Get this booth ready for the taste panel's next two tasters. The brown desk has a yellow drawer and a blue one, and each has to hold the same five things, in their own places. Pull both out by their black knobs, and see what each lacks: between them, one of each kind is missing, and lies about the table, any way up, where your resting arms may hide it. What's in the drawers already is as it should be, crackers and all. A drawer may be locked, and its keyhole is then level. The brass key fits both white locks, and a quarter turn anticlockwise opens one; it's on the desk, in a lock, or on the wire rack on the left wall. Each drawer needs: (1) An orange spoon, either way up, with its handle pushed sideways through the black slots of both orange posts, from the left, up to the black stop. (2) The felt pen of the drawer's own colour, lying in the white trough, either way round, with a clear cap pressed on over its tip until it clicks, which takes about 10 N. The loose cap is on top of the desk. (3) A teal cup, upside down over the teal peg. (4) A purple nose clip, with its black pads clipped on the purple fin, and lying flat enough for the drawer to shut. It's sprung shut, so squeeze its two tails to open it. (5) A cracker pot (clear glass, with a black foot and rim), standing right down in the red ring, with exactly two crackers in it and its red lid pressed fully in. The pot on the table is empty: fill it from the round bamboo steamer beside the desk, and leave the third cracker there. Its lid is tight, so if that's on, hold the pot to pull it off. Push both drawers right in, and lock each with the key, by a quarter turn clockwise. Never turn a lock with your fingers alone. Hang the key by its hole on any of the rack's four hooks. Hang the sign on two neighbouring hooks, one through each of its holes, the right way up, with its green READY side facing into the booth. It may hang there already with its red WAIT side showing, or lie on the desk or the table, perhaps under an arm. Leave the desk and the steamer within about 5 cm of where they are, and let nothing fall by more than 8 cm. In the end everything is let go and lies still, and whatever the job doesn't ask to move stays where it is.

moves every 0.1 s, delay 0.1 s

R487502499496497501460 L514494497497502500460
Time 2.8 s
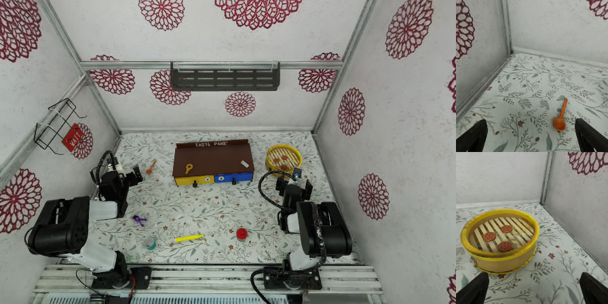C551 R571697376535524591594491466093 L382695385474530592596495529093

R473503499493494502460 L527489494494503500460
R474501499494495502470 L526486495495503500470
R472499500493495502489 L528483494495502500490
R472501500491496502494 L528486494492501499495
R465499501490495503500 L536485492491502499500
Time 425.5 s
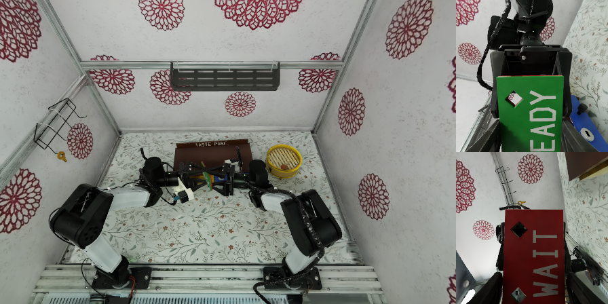C551 R479672358401503511500597475071 L476672362599502513501597475061

hold
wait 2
R511499499
R522499498
R532498497
R535492493
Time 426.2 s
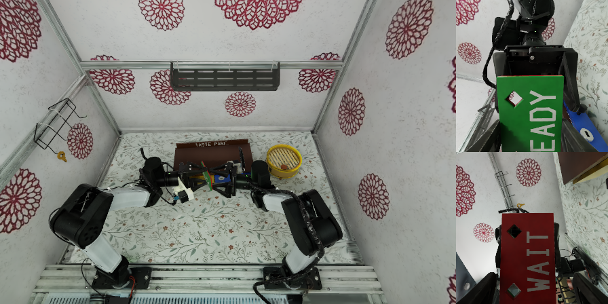C551 R483674359401504514500596472078 L476672362599502513501597474061

R522488490503497501500 L488500504500493501490
R510490489503496501500 L477500508501485502490
R502494490501495500500 L466500510501479503490
R501496492500496500500 L460498514502475504490
R500496493500497500500 L459499517502473504490
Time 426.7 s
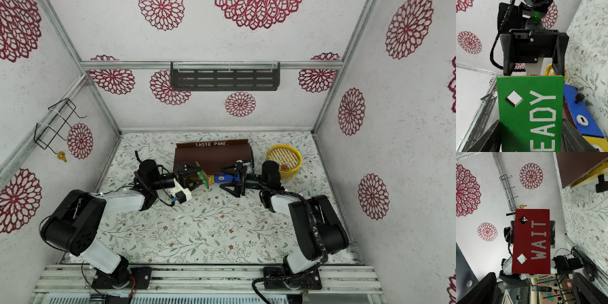C551 R491672359401503515499597474078 L470671363597504526503597474061

R500496493 L459502517501472505490
R500496494 L459504517500472505490
R500497496 L457504517500472505490
R500499498 L456504517500472505490
L456504517500471505490
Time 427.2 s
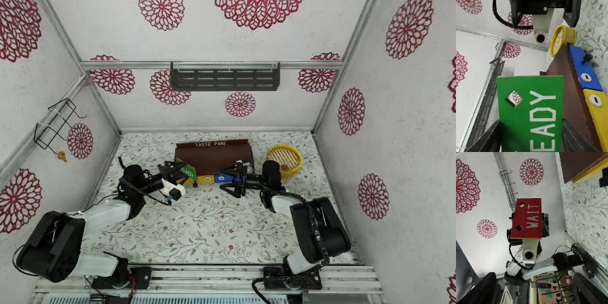C551 R491671358401503513500597475078 L455670368582507557507597477061

L456504517500471505490
L455504516501471505490
L453504516501471505490
L453503515501471505490
L453501515501471505490
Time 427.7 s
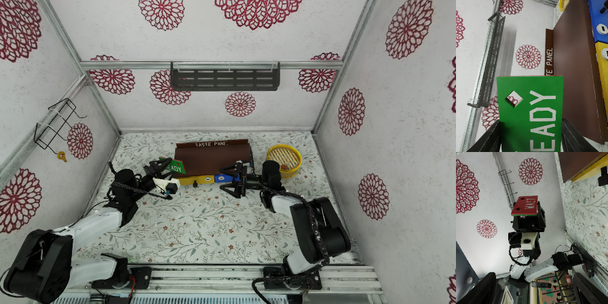C551 R491671357401503512500597474078 L440670373558511581510597480060

L453499515501471505490
L451500514501471506490
L451499513502470506490
L450497513502470506490
L451494513503470505490
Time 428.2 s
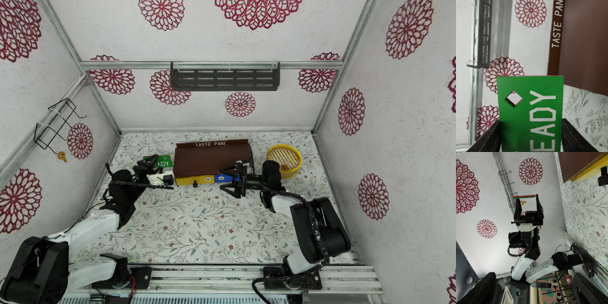C551 R491671357401503512500597474078 L425671378527515595510598482060

L450493513503470505490
L450491514504470505490
L450489515504470505490
L451486515505470505490
L451482515506470505490
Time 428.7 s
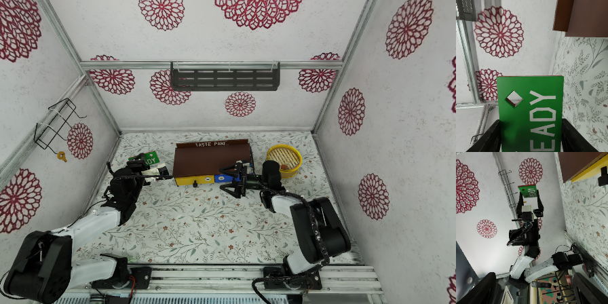C551 R491671357401503512500597474078 L410674382495518598510598483060

L451481514507470505490
L451481514507470505490
L451481512508470505490
L452481512508470505490
L452481510508470505490
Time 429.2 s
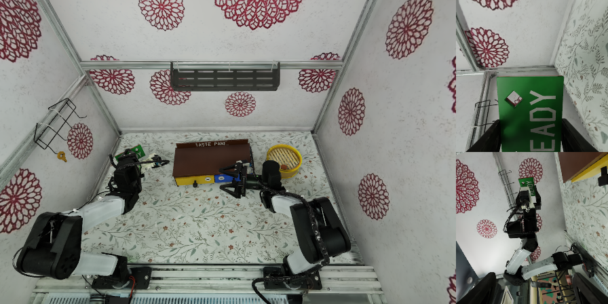C551 R491671357401503512500597474078 L393673387458516589508599486060

L452482510507470505490
L453482508507470505490
L453484508506471505490
L454486507506471506490
L454488506505470506490
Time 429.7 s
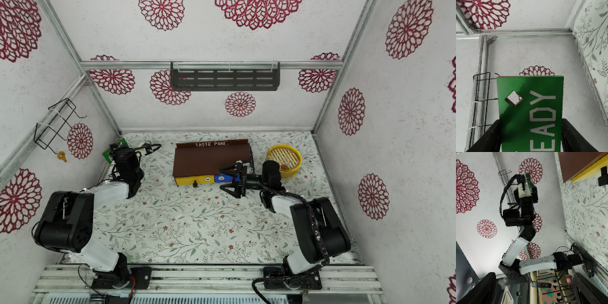C551 R491671357401503512500597474078 L377671393429511569505599490060

L456490505505471505490
L469490501505478504490
L472491500504480503490
L474492500503482503490
L473494503503482503490
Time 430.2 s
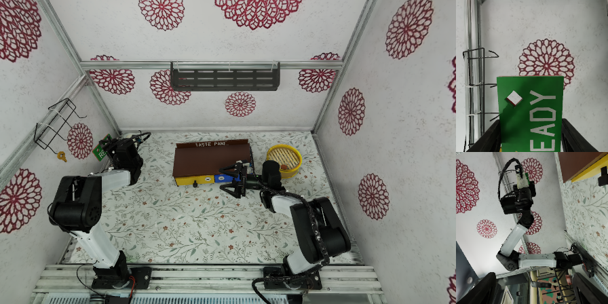C551 R491671357401503512500597474078 L364669396412505547502600494060

L479497500502486503490
L483499499501488502490
L485498500501489502490
L485496502502490502490
L485498502502491502490
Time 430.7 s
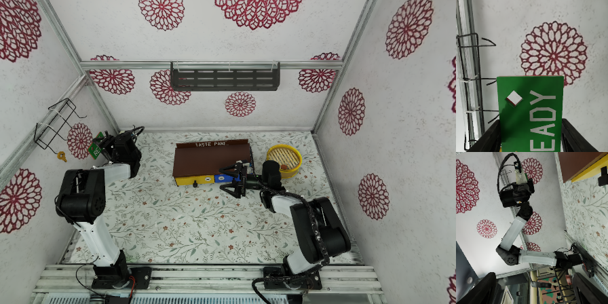C551 R491671357401503512500597474078 L358668397406502534501600495060

L487500501501491502490
L488500501501492501490
L488500502501492501490
L490500501501494501490
L492501501500495501490
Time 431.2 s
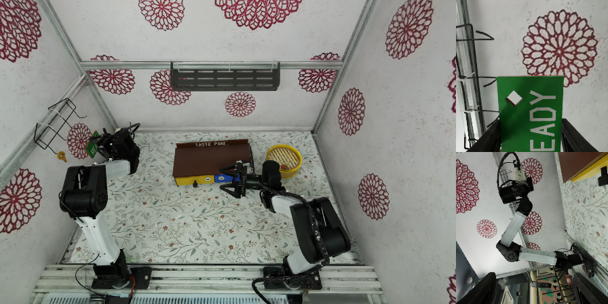C551 R491671357401503512500597474078 L354667398403500524499600497060

L495503500
L496502501
L496501501
L496501501
L497502501
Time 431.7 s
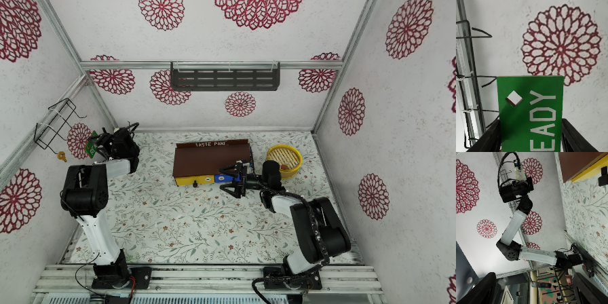C551 R491671357401503512500597474078 L353667398402500521499600496060

L498501500
hold
hold
hold
hold
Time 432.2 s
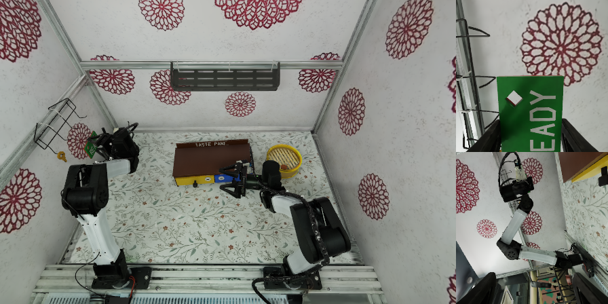C551 R491671357401503512500597474078 L352668398402499520499600497060

hold
L498490501500503500490
L497481502500505500490
L493470502500507500490
L492459502501509500490
L490454501503508500490
L489457500503507500490
L493471501502505500490
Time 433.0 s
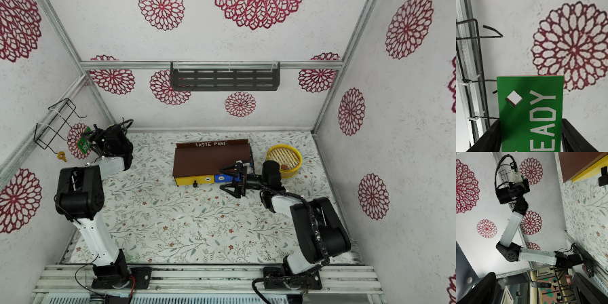C551 R491671357401503512500597474078 L348660398403500524498600496060

L498484501500505500490
L503490501500504499490
L504490501501504500490
L504488500502504500490
L504487500503503500490
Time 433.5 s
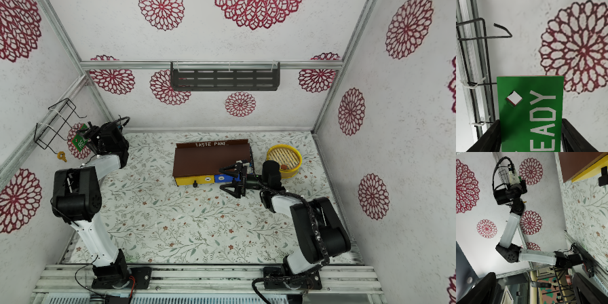C551 R491671357401503512500597474078 L346658399403500526499600494060

L503487499503503500490
L502490498503502500490
L501495499
hold
L501504500
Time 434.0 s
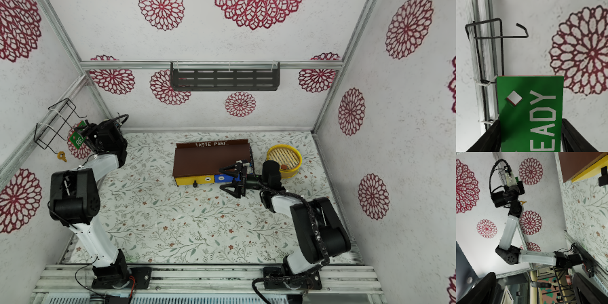C551 R491671357401503512500597474078 L347654398404499528498600498060

L500504500
L500504499
L500504499
L500504500
L500504499
L500504499
L500503500
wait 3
L496500500
L492501500
L491501501
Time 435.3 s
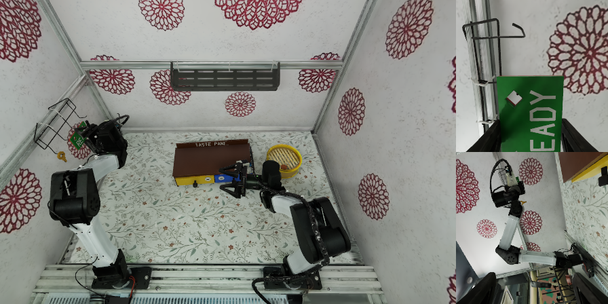C551 R491671357401503512500597474078 L347655398404499529499600497060

L490501501
L490501502
L492501503
L494501503
L496501503
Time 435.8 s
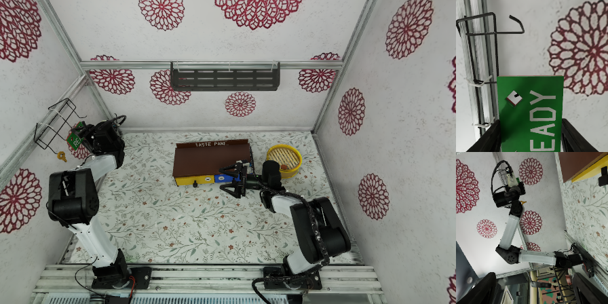C551 R491671357401503512500597474078 L344655398404499528499600497060

L494503504
L491505505
L491505504
L490506504
L488506504
